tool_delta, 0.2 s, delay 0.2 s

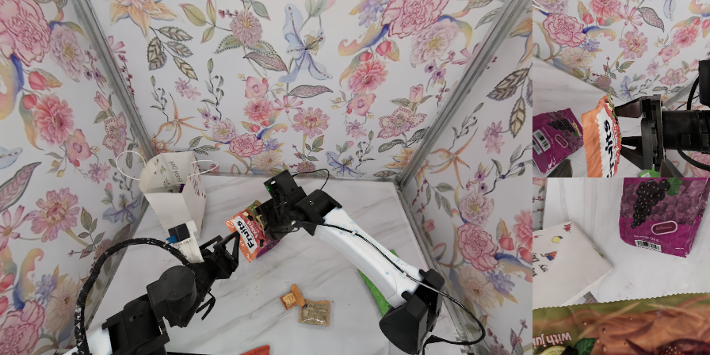R -10 599 391, -47 80 36, 48 58 -66, 51. L -93 516 289, 38 14 91, 72 -66 -20, 63. Camera 834, 0 72 69, 100 0 0

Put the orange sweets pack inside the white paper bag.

R498485477509499500497 L500500500500500500501
